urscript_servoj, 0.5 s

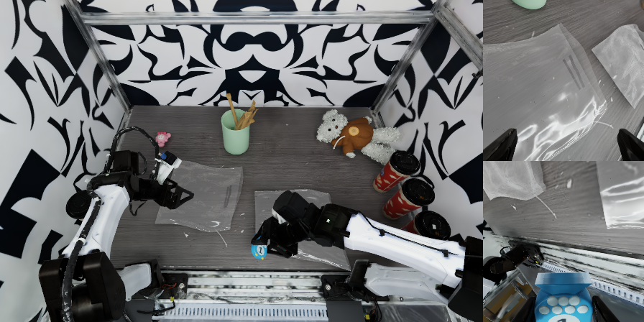R joints 59 69 47 -37 -23 81, 93 -16 130, -9 62 -78, -29 -77 -57, 47. L joints 10 71 49 -50 44 34, 257 231 141, 33 -64 -69, -59 -71 38, 88. Camera -87 41 854, 54 0 -84, 1 -100 0
servoj([1.0307, 1.1975, 0.8183, -0.6387, -0.4012, 1.4085]) # right
rq_move(120) # right
servoj([0.1721, 1.2317, 0.8530, -0.8696, 0.7678, 0.5935]) # left
rq_move(1) # left

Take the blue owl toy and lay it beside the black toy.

servoj([0.8382, 1.2070, 0.7704, -0.3025, -0.7261, 1.3368]) # right
rq_move(149) # right
servoj([0.0327, 1.0085, 0.6728, -0.5313, 1.0128, 0.3579]) # left
rq_move(0) # left
